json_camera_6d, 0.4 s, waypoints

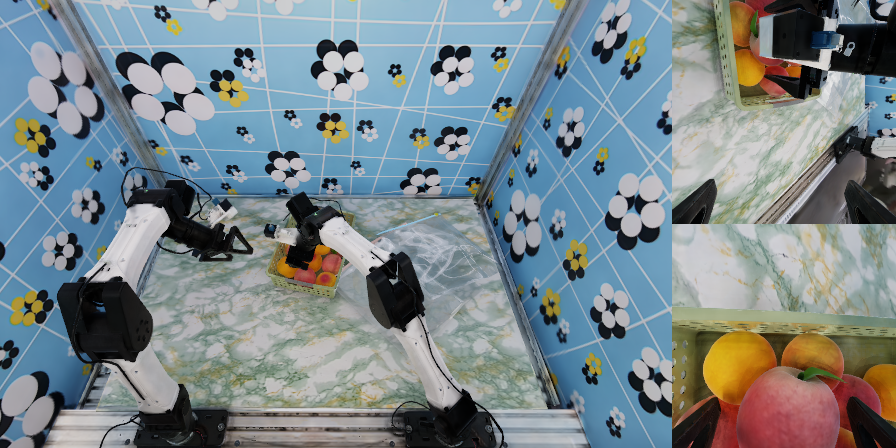R -116 81 988, -37 37 85, 21 -86 47, 90. L -245 74 822, 68 43 60, 73 -25 -64, 92. Camera 904, 0 -63 -77
{"right": {"position": [-0.116, 0.081, 0.988], "rotation": [-0.904, -0.352, -0.243, 0.209, -0.859, 0.467], "gripper": 0.090}, "left": {"position": [-0.245, 0.074, 0.822], "rotation": [0.127, -0.869, 0.478, 0.726, -0.247, -0.641], "gripper": 0.092}}

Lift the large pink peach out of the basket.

{"right": {"position": [-0.118, 0.082, 0.994], "rotation": [-0.901, -0.365, -0.234, 0.226, -0.856, 0.464], "gripper": 0.077}, "left": {"position": [-0.245, 0.073, 0.822], "rotation": [0.127, -0.870, 0.477, 0.726, -0.247, -0.642], "gripper": 0.092}}
